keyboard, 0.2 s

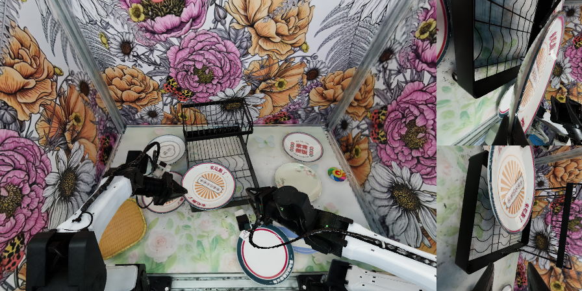R 106 596 296, -55 50 66, -19 -85 49, 35. L -120 638 329, 78 60 17, 55 -80 25, 5. Camera 794, 0 76 65, 100 0 0

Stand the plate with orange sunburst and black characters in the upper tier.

R> a16 r7 s11 i1 q5 l3 x1 L> x5
